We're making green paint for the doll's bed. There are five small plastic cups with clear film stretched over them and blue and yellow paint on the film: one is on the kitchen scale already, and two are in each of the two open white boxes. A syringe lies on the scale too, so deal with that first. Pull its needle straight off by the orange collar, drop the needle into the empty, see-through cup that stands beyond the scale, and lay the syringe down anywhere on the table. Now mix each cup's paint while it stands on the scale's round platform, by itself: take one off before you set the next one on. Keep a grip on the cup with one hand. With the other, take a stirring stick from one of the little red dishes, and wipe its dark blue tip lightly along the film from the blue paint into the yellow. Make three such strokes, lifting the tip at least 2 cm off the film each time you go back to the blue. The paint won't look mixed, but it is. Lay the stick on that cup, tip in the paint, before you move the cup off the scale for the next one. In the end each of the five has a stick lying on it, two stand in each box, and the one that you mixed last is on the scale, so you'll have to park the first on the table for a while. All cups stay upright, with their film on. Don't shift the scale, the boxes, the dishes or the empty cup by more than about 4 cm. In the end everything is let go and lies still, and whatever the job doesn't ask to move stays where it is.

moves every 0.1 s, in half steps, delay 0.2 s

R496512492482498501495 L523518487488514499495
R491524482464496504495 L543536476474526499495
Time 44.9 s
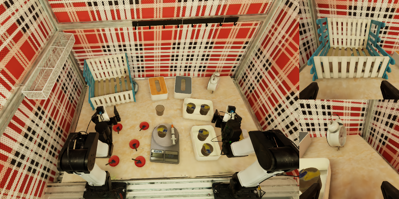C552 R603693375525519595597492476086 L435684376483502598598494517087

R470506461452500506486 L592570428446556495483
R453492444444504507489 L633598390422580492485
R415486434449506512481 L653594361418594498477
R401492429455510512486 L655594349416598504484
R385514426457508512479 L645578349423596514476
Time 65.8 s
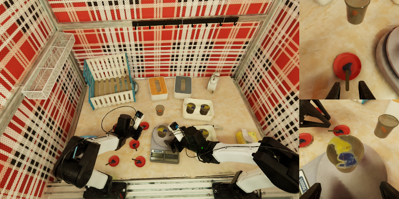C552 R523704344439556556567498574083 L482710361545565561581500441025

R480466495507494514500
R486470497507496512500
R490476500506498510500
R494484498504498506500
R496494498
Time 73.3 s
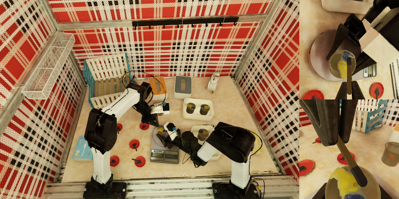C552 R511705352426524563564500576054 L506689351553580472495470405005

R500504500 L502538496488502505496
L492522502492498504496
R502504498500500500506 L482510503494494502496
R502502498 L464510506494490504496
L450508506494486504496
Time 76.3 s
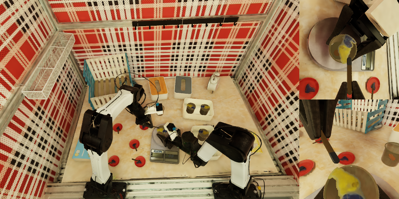C552 R511705352426523563564500576052 L500688350555580474500469405005

L530554503486508507496
L512554505486504507496
L506540508490502506496
L493514512496496502496
L481510513498494504496
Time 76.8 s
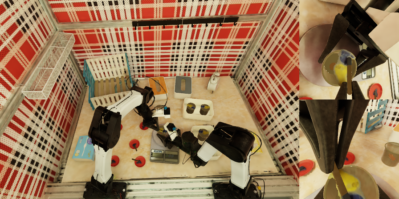C552 R511705352426523563564500576052 L507695348550579465494463407005

L465508514496488504496
L447508515496484504496
L441508513496482504496
L441506511498484508496
L457478510512490507496
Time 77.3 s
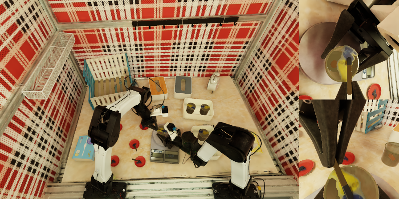C552 R511705352426523563564500576052 L504696349554577465498459409005

L470450507522496503496
L518442499528510499496
L566440495526522493496
L564458499520520495496
L546474500512514495496
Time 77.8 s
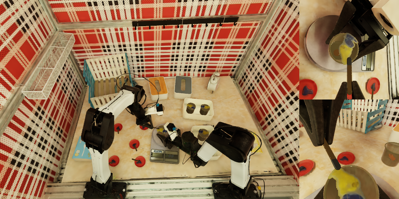C552 R511705352426523563564500576052 L500691350554579471501465406005

L512492505
L497498512
L497498512
L497498512
L498498510
L500496508
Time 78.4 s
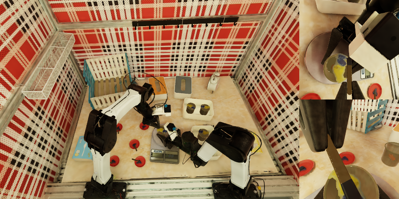C552 R511705352426523563564500576052 L508687348553580472492471405005

L500498504
hold
hold
hold
L500516498494500504496
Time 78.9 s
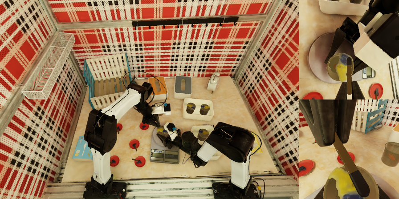C552 R511705352426523563564500576052 L508687349553580473493472404005

L500532498490500506496
L500544498486500507496
L500546498486500507496
L500534498490500506496
L500522498494500504496
L500508498498500502514
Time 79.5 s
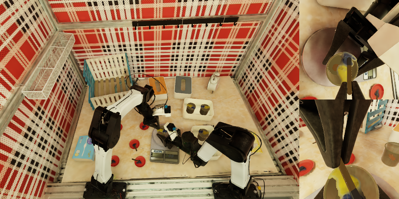C552 R511705352426523563564500576052 L508694350551580467494465407005

L500504498498500502506
L500500498500500500514
L500496498500500500507
L500488498502500498506
L500482498504500498500
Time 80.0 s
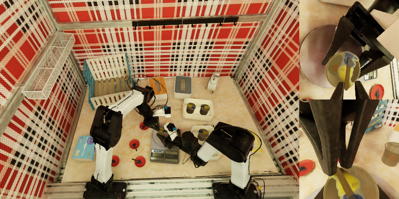C552 R511705352426523563564500576052 L507696350550580466494463407017

R500502500500500500514 L500466496508500496500
L500452496514500495500
R498498502500500500510 L496438494512496495500
R494484506506500504500 L492428494510490494500
R492478508506500506519 L473444515514466491500
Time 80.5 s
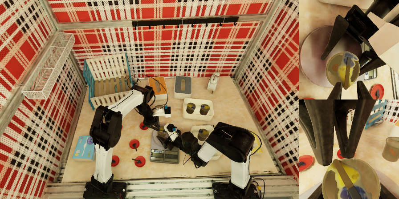C552 R512708351426527562564500576064 L507694350550580467494465406020

R492474508508500506518 L454460538521444485500
R504506496489500485509 L425482552527414481500
R517538487470500464500 L419490568533396478500
R538554468447500437500 L415498566537388480500
R554564453430500417500 L415498566539384484500
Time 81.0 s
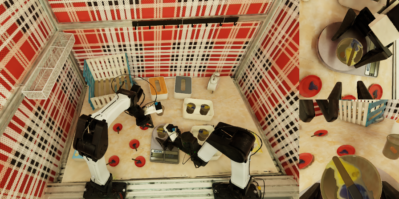C552 R512709351427532561564500576082 L497690351560580490521473406020

R565552445420500406500 L411500562539382488500
R575548438413500398500 L403500559539380490500
R569530441417498402500 L395500557538378494505
R560500451424498408500 L385502553540376498505
R523478483449498435490 L380500548542376502500
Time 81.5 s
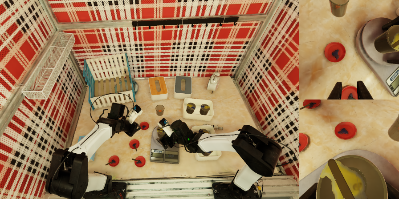C552 R514710349445571545565501576082 L478698353549577541577484438021

R496480506468498460490 L376500540544378504500
R508506492479498473494 L378500534544384506500
R521520483485498479500 L374498532546386508500
R525518477489498483500 L411510520530422507500
R517512485492498490500 L448524507514458507500
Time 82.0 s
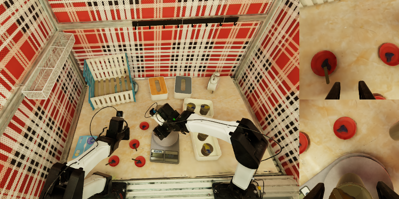C552 R510703353464589529565502576073 L457707356502571570600498500025

R510508490496498492500 L476510503510482502500
R508506492496498494500 L490496506512490499500
R506504494498498494500 L496486508514494499500
R502502496 L496486508514494499500
L496486506512494499500
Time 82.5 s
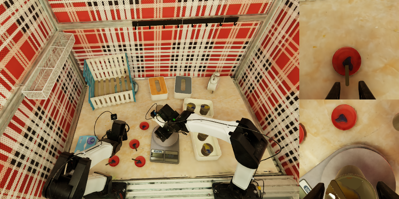C552 R513704351468591526565501576073 L449712356483569570598503521025

L496488506512494499500
L496488506510494498500
L500488506508496498500
L500488504506498498500
L502492502
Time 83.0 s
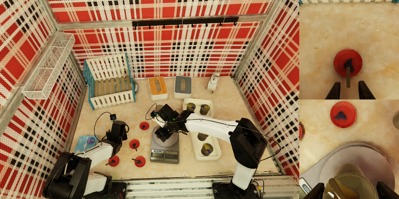C552 R513705351470592525565500576073 L448712357482567572597502523025

hold
hold
L500504498
L500504498
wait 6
R500498502500500502484
R500498502500500502484
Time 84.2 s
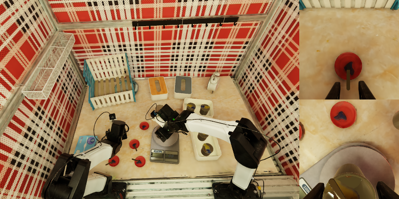C552 R513705351470592525565500576073 L448710357481565574597500525025

R498498500500500502481
R498498498500500500489
R504486496498500498494
R510474492496502496495
R525460475496512498495
